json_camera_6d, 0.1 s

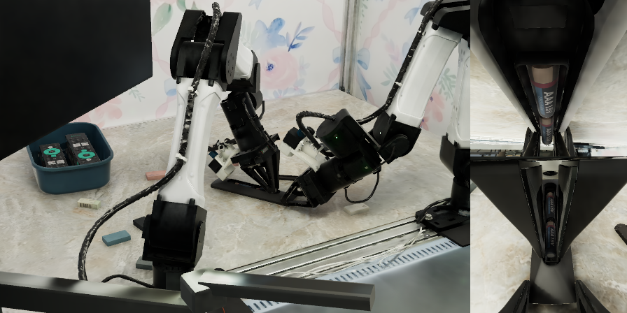R 113 78 1377, -71 40 58, 47 -35 81, 43. L 73 57 1390, 40 90 16, 48 -36 80, 9. Camera 639, 1 -92 -40
{"right": {"position": [0.113, 0.078, 1.377], "rotation": [-0.530, -0.846, -0.056, 0.468, -0.346, 0.813], "gripper": 0.043}, "left": {"position": [0.073, 0.057, 1.390], "rotation": [-0.784, 0.241, 0.572, 0.477, -0.356, 0.804], "gripper": 0.009}}

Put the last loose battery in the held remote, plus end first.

{"right": {"position": [0.113, 0.078, 1.376], "rotation": [-0.530, -0.846, -0.056, 0.467, -0.346, 0.814], "gripper": 0.032}, "left": {"position": [0.068, 0.055, 1.391], "rotation": [-0.796, 0.224, 0.562, 0.469, -0.358, 0.807], "gripper": 0.024}}
